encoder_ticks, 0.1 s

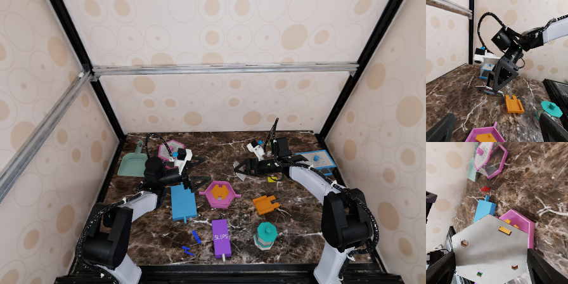R joints 15 107 81 -27 -48 14, 408 -67 165, 19 83 -53, 39 -56 -73, 80. L joints -10 94 46 49 64 -9, 360 84 238, 26 -96 1, -95 -26 14, 93. Camera -109 38 907, 67 2 -74, 2 -100 -1
2219,3262,2966,1741,1497,2210,80,1933,3122,2569,2609,2778,1946,93

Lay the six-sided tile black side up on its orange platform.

2244,3176,2859,2016,1379,2378,39,1892,3235,2639,2882,2832,1855,94
